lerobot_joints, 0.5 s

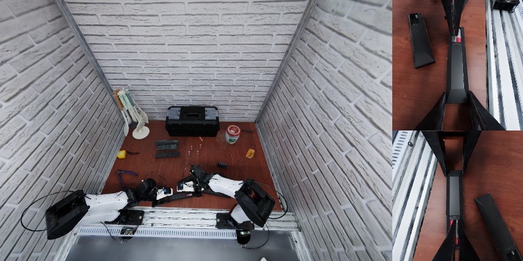R joints 49 82 35 -19 -28 -46, 136 -40 43, -10 58 -81, 98 17 0, 3. L joints -48 65 7 10 20 22, 109 80 14, 13 -70 -70, -98 -19 0, 40. Camera -112 -102 932, 63 2 -77, 3 -100 -1
{"right_j1.pos": 49.0, "right_j2.pos": 82.1, "right_j3.pos": 35.1, "right_j4.pos": -18.8, "right_j5.pos": -27.5, "right_j6.pos": -46.5, "right_grip.pos": 3, "left_j1.pos": -48.1, "left_j2.pos": 65.2, "left_j3.pos": 6.9, "left_j4.pos": 9.6, "left_j5.pos": 20.0, "left_j6.pos": 21.7, "left_grip.pos": 43}

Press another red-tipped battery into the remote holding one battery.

{"right_j1.pos": 48.5, "right_j2.pos": 85.0, "right_j3.pos": 31.6, "right_j4.pos": -16.9, "right_j5.pos": -26.5, "right_j6.pos": -47.8, "right_grip.pos": 3, "left_j1.pos": -48.1, "left_j2.pos": 65.2, "left_j3.pos": 6.9, "left_j4.pos": 9.6, "left_j5.pos": 20.0, "left_j6.pos": 21.7, "left_grip.pos": 32}
